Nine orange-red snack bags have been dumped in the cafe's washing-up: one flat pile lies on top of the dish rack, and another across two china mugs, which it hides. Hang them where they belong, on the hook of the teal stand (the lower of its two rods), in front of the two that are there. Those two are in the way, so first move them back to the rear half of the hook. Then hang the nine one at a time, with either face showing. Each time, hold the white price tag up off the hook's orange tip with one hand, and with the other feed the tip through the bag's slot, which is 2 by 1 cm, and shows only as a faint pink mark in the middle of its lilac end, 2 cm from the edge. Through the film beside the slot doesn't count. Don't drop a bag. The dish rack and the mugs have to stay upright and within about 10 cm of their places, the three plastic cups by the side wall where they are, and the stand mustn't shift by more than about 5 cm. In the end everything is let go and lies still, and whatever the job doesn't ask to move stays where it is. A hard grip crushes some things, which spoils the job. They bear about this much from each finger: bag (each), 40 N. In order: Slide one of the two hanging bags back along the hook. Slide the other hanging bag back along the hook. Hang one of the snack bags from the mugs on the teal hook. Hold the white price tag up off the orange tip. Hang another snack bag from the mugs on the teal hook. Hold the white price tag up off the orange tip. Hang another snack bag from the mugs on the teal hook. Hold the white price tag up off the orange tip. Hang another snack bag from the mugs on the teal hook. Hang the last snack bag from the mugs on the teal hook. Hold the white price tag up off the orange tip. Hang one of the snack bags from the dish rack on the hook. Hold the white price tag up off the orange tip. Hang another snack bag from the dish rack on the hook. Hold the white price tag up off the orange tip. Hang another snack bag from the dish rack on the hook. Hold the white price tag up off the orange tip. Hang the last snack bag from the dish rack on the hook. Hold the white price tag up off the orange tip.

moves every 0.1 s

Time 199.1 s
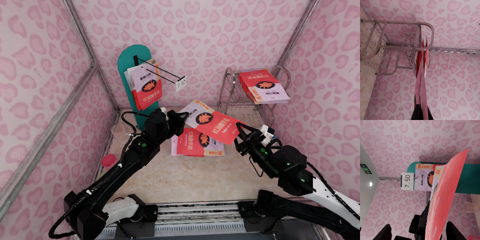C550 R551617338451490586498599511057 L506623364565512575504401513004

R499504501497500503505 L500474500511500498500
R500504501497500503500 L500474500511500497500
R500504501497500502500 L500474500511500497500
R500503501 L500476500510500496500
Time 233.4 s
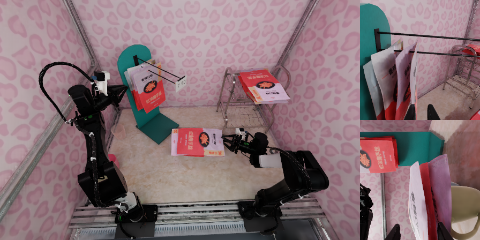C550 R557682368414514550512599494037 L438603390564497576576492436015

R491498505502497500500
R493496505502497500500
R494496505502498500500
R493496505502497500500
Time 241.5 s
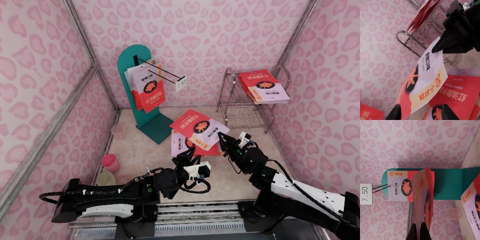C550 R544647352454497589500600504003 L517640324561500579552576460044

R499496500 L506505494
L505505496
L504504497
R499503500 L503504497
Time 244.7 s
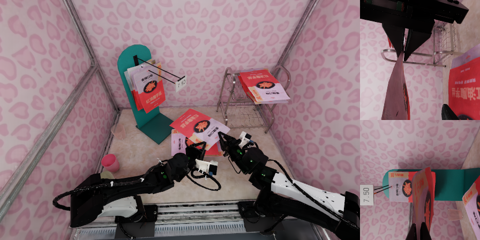C550 R544647353455497589500600503003 L529653338569509572507598481044

L512475511509501497500
L510475510508501497500
L509476509508501497500
L508476509507501497500
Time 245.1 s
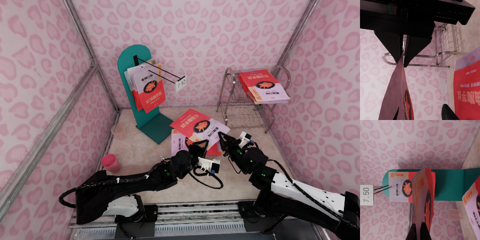C550 R544647353455497589500600503003 L532653340570508571503599486044

L509477509507501497500
L509478509507501497500
L507478507506500496500
L504478505505500495500
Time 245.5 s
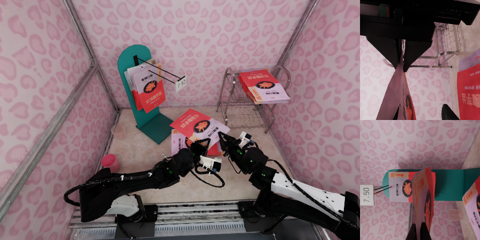C550 R544646353455497589500600504003 L534653342570508571501599488044

L502478504504500494500
L502479503504500494494
L502479503504500494494
L502480503503500495488
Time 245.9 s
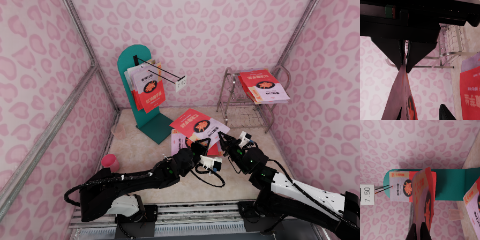C550 R544646352455496589499600504003 L534651342570506571502599490037

L501483503503500496488
L500487502502500496488
L500493501501500498488
L500497500500500499488
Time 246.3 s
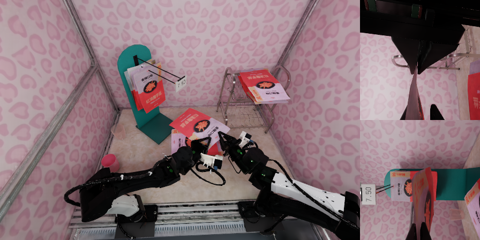C550 R544646352455496589499600504003 L534648343570502571506599492018

L500499500500500500489
L500500500500500500491
L500500500500500500494
hold
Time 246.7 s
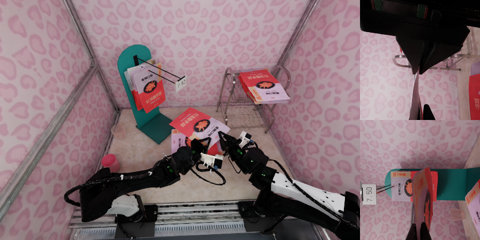C550 R544645352455495589498600505003 L534647343570501571507599491006

R500502501
R500503501 L500503500
R500503501 L500503500
R500503501 L500502500500500502505
R500503501 L500503500
R500503500 L500503500
R500503500 L500502500
R500503500 L500502500
R500503500 L500502500
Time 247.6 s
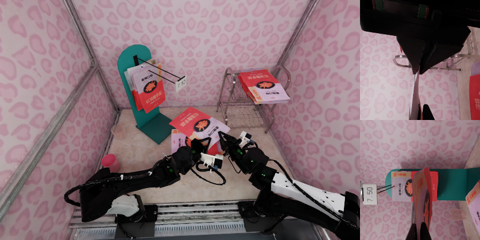C550 R544645352455495589498600505003 L534647343570501571507599491006

R500503500 L500503500
R500503500 L500503500
R500502500 L500502500
L500502500
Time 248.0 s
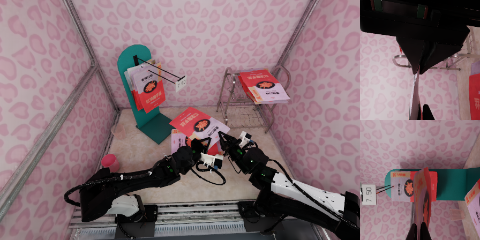C550 R544646352455496589498600504003 L534647343570502571506599491006

hold
hold
hold
hold
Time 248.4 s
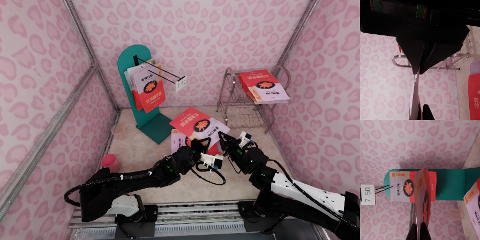C550 R544646352455496589499600504003 L534647343570502571506599491006

R500500500500500500540
R500500500500500500540
R500502500500500499530 L500497499
R499507501499500498508 L500492499502500496500
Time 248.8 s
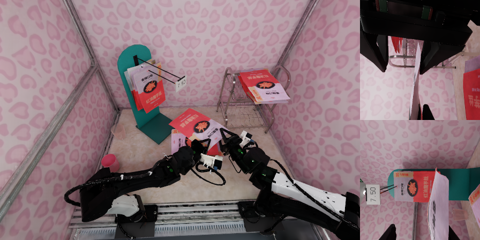C550 R544644352455493589496600505048 L534650343570506571502599490006

R499508501 L500491499502500496500
R499509501498500497500 L500491499502500495500
R499509501498500497500 L500491499502500496500
R499509501498500497500 L500491499502500496500
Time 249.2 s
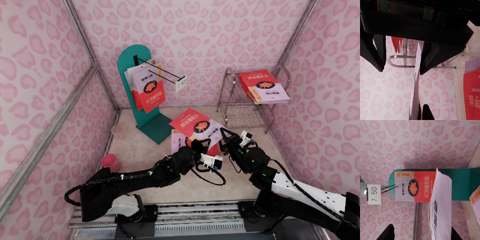C550 R544643352455493589496600506049 L534650343570505571503599490006

R503511493498500497500 L499492499502500496500
R506513486498500497500 L499492500502500496500
R509516481498500497500 L489486493497500493500
R511521482497501495500 L479480486492500489500
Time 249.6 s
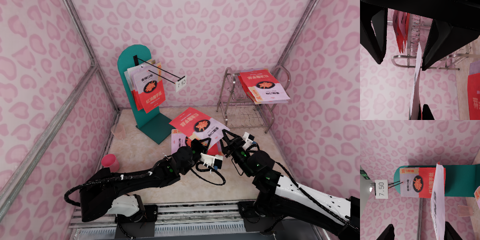C550 R546641347452489587492599508049 L534647343570502571507599490005

R510525487496502494500 L472477482489500488500
R508526490495503493500 L468473480487499486500
R506528491495503492500 L468476479485499486500
R505526492495502492500 L472486481484500489500
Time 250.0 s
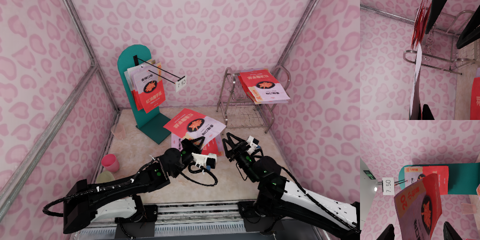C550 R549640343453487587489599509050 L524635337570495571524595483005

R500522500497502492500 L471490483482500490500
R496517507499501493500 L469490484481499489500
R493515509499500494500 L474492487483499491500
R488507512501498496500 L472485489482499488500
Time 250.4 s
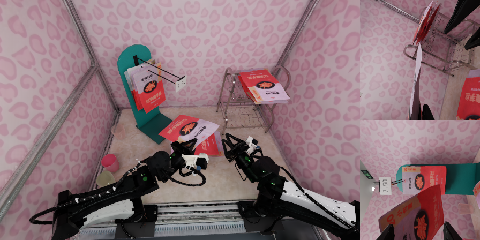C550 R548642344453488587491599509049 L515631332570497572536588470005

R485498514503496499500 L469479492481499485500
R482489516505495501500 L466475496479500482500
R480480517507493503500 L463473499479500479500
R478470517509492505500 L465477507478500479500
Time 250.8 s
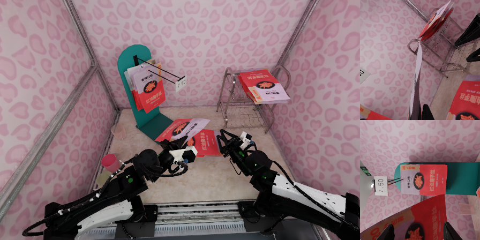C550 R542641350450486585491599511049 L505623332567495574552574458005

R477467518510492506500 L470483509477502480500
R474466519510492506500 L475486510477504480500
R474464520510492507500 L477486509477505479500
R482472513508494505500 L486488501483507483500
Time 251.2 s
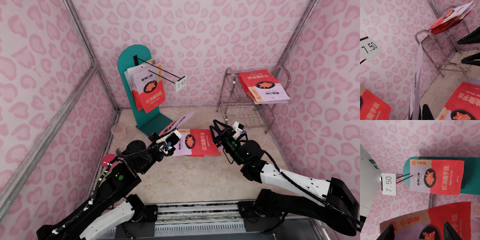C550 R534633358445477580486597518049 L494619339562498578567554448005

R482473513507494505500 L487484498484507483500
R481473515506494505500 L487481498485507482500
R481476517505495504500 L487480499487506483500
R480478519505494504540 L484479502487505482500
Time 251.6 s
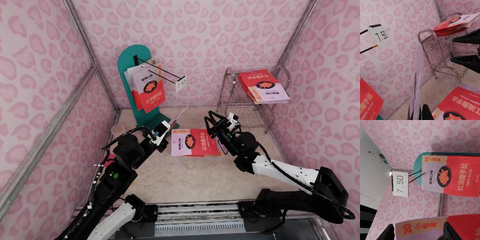C550 R528624363443469576480595524059 L488616342563498578573536442005

R479477520505494504540 L486480502486506482500
R480478520504495504526 L487481501486505483500
R478478521504494504506 L487479501486505482500
R479479520504494503500 L488480499486506482500
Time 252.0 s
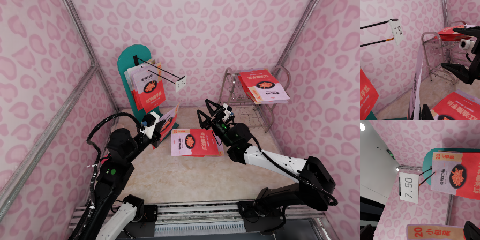C550 R521616369441461571475592529093 L482613346562499579577518439005

R479481520504495503500 L487480500487505483500
R485490513502496502500 L494484497490505487500
R488494511501496501500 L499487494492506490500
R490495511500497501500 L500489493493505492500
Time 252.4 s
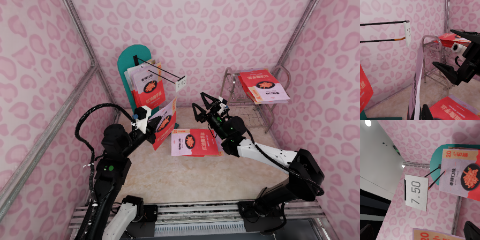C550 R516610374440456567471590532093 L479611348563499577577504437004

R489494513 L497489495494503492500
R490497512499498500500 L496488496495502493500
R491500511499498500500 L497489496496501494500
R492502510 L497488496496501495500
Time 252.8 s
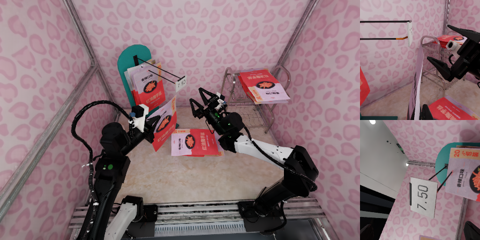C550 R514606376439453564468588534093 L478610349564499577577500436004

R492503511498498499500 L497488496497501495500
R493503510 L496488496497501495500
R493502510498498499500 L496490497496501495500
R493506509 L498490496497501495500
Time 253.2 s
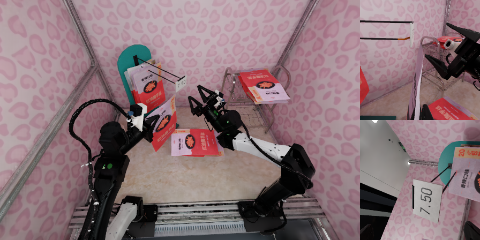C550 R513604377439451563467587535093 L477610349564499577577497436004

R494508508497499499500 L499490496497501496500
R496510508497500498500 L499490495498500496500
R497509507497500499500 L499490495498500497500
R497508506497500499500 L499490495499500497500
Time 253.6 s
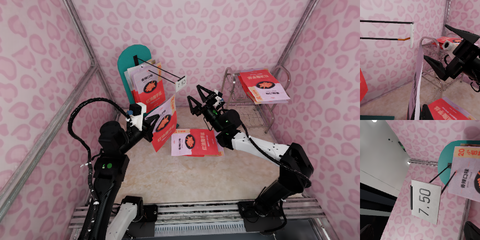C550 R512604378439452562467588535093 L477609349565498576576495435004

R498508506497500499500 L499492496
R498507505497500499500 L499497498
R499506504
R499504503
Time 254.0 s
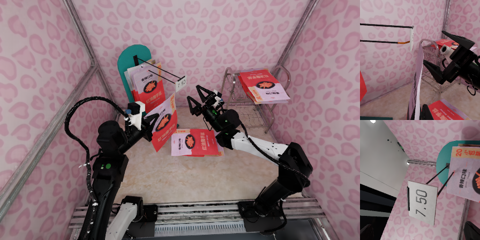C550 R512605378438452563466588534093 L477607348565498576576493435004

R499504502
R499503502
R499502502
hold
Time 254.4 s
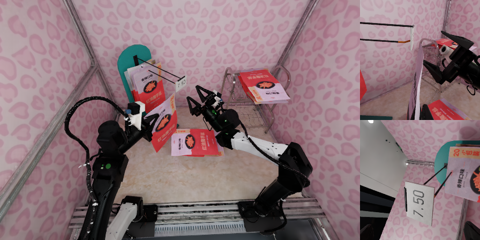C550 R511606379438454563467589532093 L477607348564498576576492436004

hold
hold
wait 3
R495499506
R489499512
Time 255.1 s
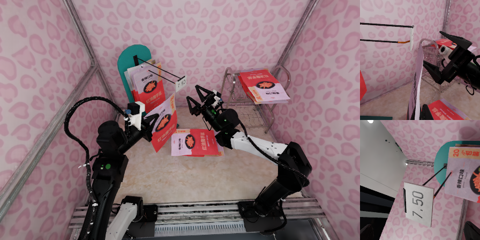C550 R510605380438454563467589533093 L477607348565498576576493436004

R483500517501500500500
R481503519
R481503518501499500500
R482501517
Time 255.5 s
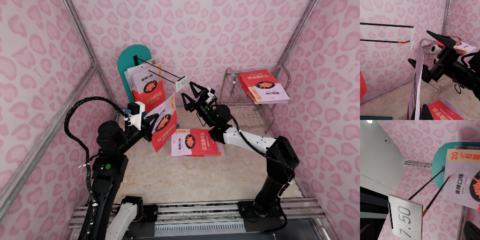C550 R505606386438453563467588533093 L477607348565498576576493436004

R488489509503499502500
R495477502505499504500
R499468496507499505500
R501464494508499506500
